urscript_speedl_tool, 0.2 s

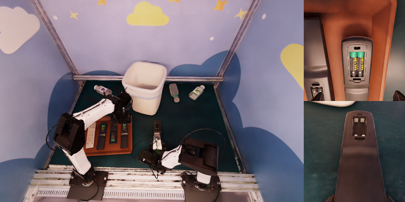R 26 868 334, 3 51 86, 100 -5 -1, 48. L -197 797 438, -1 100 7, 100 1 10, 71. Camera 895, -1 79 61, 100 1 0

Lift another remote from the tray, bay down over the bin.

speedl(in_tool([-0.021, 0.001, 0.014, -0.01, -0.02, -0.01]), a=5) # right
rq_move(138) # right
speedl(in_tool([0.000, 0.000, 0.000, 0.00, 0.00, 0.00]), a=5) # left
rq_move(65) # left
